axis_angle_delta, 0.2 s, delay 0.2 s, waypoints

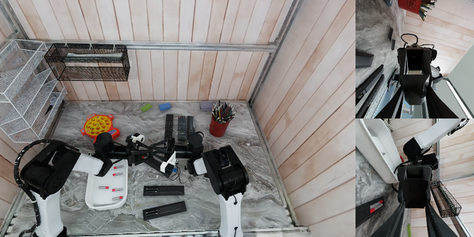R 348 -9 139, 1 100 0, 25 -1 97, 40. L 329 3 145, -1 -100 0, 25 -1 97, 40. Camera -86 -97 879, 64 -1 -77, 2 -100 3

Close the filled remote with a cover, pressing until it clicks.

right position: -0.1 0.0 0.0; rotation: -0.92 0.34 0.18 0.1; gripper: 7.6
left position: -0.1 0.1 0.0; rotation: 0.04 0.99 -0.12 0.5; gripper: 3.4
